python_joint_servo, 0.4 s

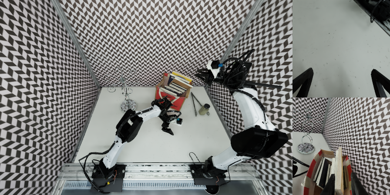R joints -13 97 101 -24 -65 -43, 454 -245 408, 58 80 -16, 78 -49 40, 23. L joints -46 132 103 -45 49 69, 249 -135 72, -44 -65 -62, -85 53 4, 93. Camera -42 64 796, 63 1 -78, 0 -100 -1
right.servo_j([-0.220, 1.699, 1.766, -0.419, -1.129, -0.743])
right.gripper.move(0.023)
left.servo_j([-0.798, 2.311, 1.791, -0.782, 0.864, 1.197])
left.gripper.move(0.093)

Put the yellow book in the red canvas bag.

right.gripper.move(0.024)
left.servo_j([-0.853, 2.028, 1.459, -0.632, 0.845, 1.124])
